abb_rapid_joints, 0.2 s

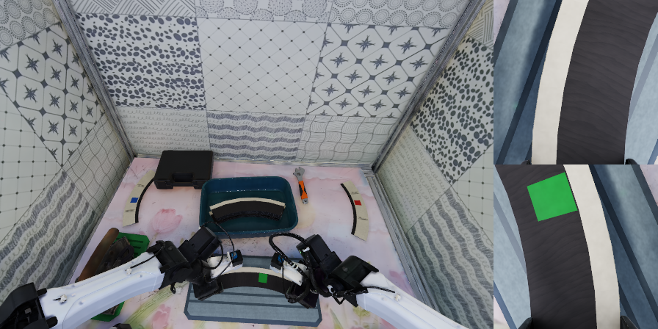R joints 37 66 41 -43 -10 -26, 178 -127 80, 15 36 -92, 91 -42 -1, 55. L joints -44 74 45 -40 8 24, 184 96 78, 13 -37 -92, -93 -36 1, 55. Camera -55 14 820, 69 1 -72, 4 -100 2
T_ROB_R: MoveAbsJ [37.2,66.4,40.8,-43.0,-10.4,-26.0], vmax, fine, tool0;
T_ROB_R: g_MoveTo 55.4;
T_ROB_L: MoveAbsJ [-43.5,73.9,45.0,-39.7,8.0,23.5], vmax, fine, tool0;
T_ROB_L: g_MoveTo 55.3;

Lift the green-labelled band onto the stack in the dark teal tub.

T_ROB_R: MoveAbsJ [35.1,69.2,48.5,-48.0,-11.0,-28.0], vmax, fine, tool0;
T_ROB_R: g_MoveTo 45.7;
T_ROB_L: MoveAbsJ [-40.8,75.2,51.5,-45.2,9.1,26.2], vmax, fine, tool0;
T_ROB_L: g_MoveTo 46.2;
